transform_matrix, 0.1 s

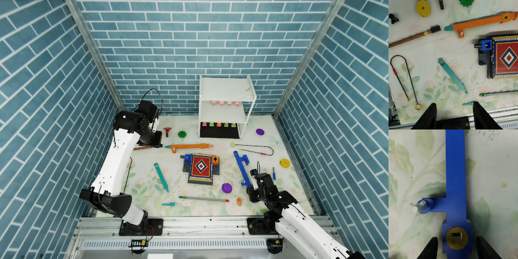R 163 -258 23, 47 8 -88, 19 -98 1, 47. L 287 233 292, 30 -5 -95, -14 -99 0, 45. Camera -122 58 892, 63 -1 -78, -1 -100 0
right matrix: 0.865 0.188 0.465 0.163 0.169 -0.982 0.083 -0.258 0.473 0.007 -0.881 0.023; gripper: 0.047
left matrix: 0.942 -0.144 0.302 0.287 -0.136 -0.990 -0.048 0.233 0.305 0.004 -0.952 0.292; gripper: 0.045

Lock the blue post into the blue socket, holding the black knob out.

right matrix: 0.850 0.187 0.492 0.174 0.161 -0.982 0.094 -0.256 0.501 -0.001 -0.865 0.019
left matrix: 0.942 -0.145 0.302 0.287 -0.137 -0.989 -0.047 0.233 0.306 0.003 -0.952 0.292
